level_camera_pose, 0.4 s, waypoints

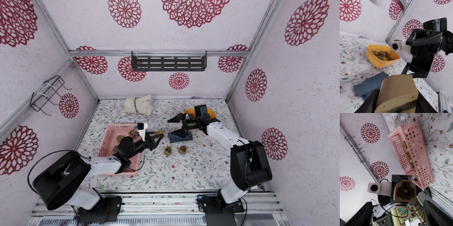R 10 594 393, -96 29 3, 26 88 -41, 71. L -60 620 359, 81 4 59, 51 -55 -66, 44. Camera 799, 0 77 64, 100 0 0
R503649348404529503526588459071 L485655340581504559551445434044

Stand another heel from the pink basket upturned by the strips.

R501650347404529501526586456072 L488651341583493556545449427030
